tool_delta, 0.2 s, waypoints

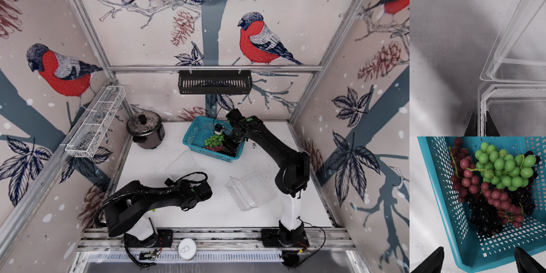R 128 710 536, -20 94 29, 56 -14 82, 74. L -123 841 326, -33 80 51, 62 -23 75, 5. Camera 880, 0 77 64, 100 0 0

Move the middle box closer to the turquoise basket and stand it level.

R547524521493504448506 L509497503501506502497
